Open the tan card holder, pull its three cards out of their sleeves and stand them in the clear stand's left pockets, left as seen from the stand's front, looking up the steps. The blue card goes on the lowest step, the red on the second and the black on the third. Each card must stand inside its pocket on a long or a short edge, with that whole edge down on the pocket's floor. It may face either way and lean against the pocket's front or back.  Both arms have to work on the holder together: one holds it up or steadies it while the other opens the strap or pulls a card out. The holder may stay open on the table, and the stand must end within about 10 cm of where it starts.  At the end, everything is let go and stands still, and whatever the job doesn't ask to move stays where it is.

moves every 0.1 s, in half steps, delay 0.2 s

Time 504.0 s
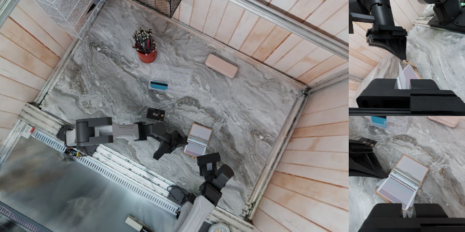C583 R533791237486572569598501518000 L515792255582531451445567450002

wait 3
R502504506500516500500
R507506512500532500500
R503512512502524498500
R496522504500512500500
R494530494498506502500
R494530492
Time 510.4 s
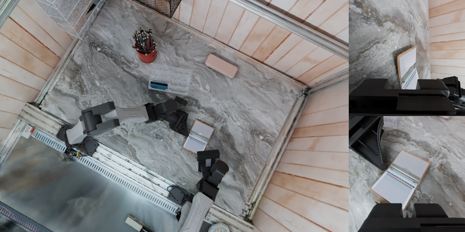C583 R534797240494573568600501508000 L516795265580547462534413464016

R503492514 L502498504
R503492514 L502498502
R503492514 L500498502
R503492514
R496488496496500502500 L494500500500508500500
R489484480488500507500 L488502499500518502500
R491470482490502506500 L488502499500520500500
R496456490494504504500 L488504505500520500500
R504446506 L486512507500516502500
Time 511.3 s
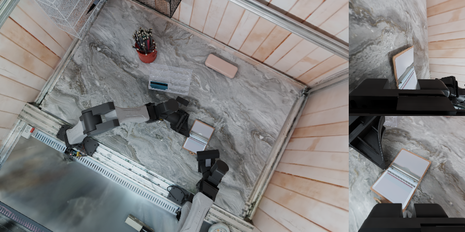C583 R533797239494575566600502508000 L517793265579546460532413463016

R511444518508504498500 L486514503498512504500
R511448530516518495500 L488512503498514502500
R507454534522532493500 L490508506500516502500
R505466532520528493500 L496508510500512500500
R507482528516520497500 L499510514500508500500
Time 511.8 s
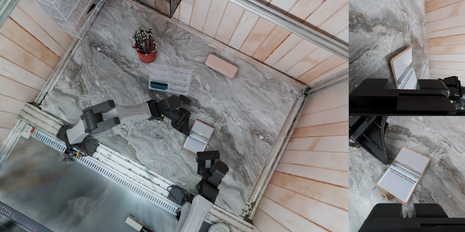C583 R532792237497577564600502502000 L517793266576546454529413461016

R509490524512512499500 L499512512500506502500
R507488528514506497500 L498516510498506502500
R503488530514502497500 L500514510
R505482530514500497500 L496512506
R509478530514500497500 L494510504
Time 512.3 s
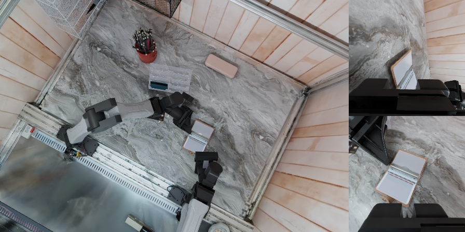C583 R531794237502576565600501496000 L519793269576545453528413460016

R509474528514500497500 L492508500
R509474528514500497500 L492508500
R509474528514500497500 L492508500
R509474526514502497500 L492508500
R507476524514500497500 L494508500
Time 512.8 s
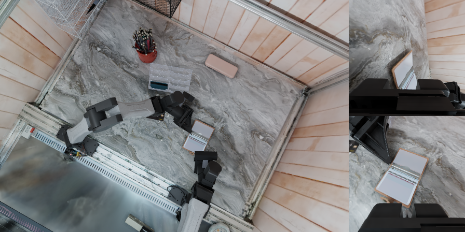C583 R531794238502576565600501496000 L519793269576546453528413460016

R505480520510500498500 L496506500
R503486514506500500500
R500488510
R500488508
R500490506
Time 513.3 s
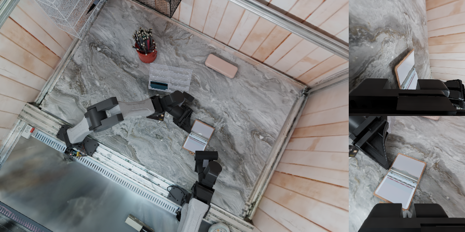C583 R532793240503573568600500495000 L518794269574546451528412460016

R500496502
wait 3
R500502506
R501502514502502498500
R501506514
R503508512504500498500
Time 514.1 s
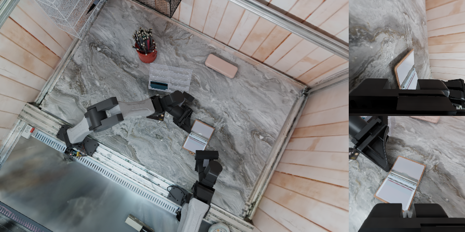C583 R532792241503572569600501495000 L518794269574546451528412460016

R504516502
R504520496
R500524490
R495530484494500500500
R493530482494500500500
